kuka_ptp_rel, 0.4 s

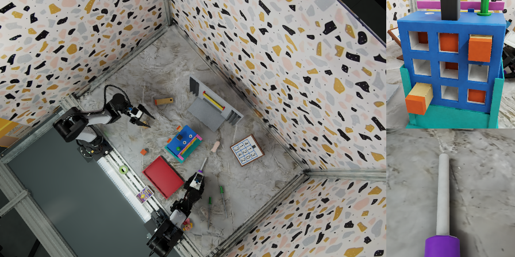R joints 11 88 9 44 -11 -8, 297 -212 20, 76 35 -55, 42 -91 1, 43. L joints 1 86 21 56 71 7, 288 152 173, 35 -94 -4, -94 -35 0, 43. Camera 289 -169 1508, 10 12 -99, 76 -65 0

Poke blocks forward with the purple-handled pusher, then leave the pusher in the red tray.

R: PTP_REL {A1 0.28, A2 2.76, A3 0.12, A4 1.46, A5 0.47, A6 -0.28}
R: GRIP(44.3)
L: GRIP(44.0)
